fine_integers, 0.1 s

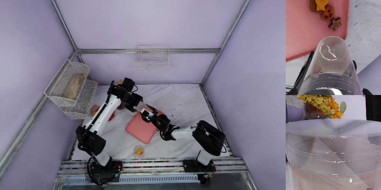R 332 51 188, 78 62 -1, 54 -67 51, 64. L 321 87 247, 20 -47 -86, 71 -53 46, 66. Camera -118 67 899, 63 -1 -78, -2 -100 0
33159,5055,18848,-17873,-12327,-21410,6374,32137,8741,24672,23638,10911,-227,6565

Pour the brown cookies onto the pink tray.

33289,4985,19042,-17745,-12231,-21517,5124,32093,8532,24886,25873,4236,1686,5039
